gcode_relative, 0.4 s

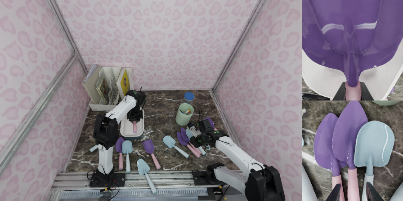R 211 -240 64, 30 16 -94, 47 -88 0, 33. L 328 160 122, -7 10 -99, 9 -99 -11, 20. Camera -119 60 894, 64 -2 -77, -2 -100 1

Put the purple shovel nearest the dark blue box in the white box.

T1 G91 G1 X0.0 Y0.0 Z0.0 A0.0 B0.0 C0.0 S31.2
T2 G91 G1 X11.8 Y26.2 Z-30.8 A-1.0 B-0.6 C-2.7 S0.0
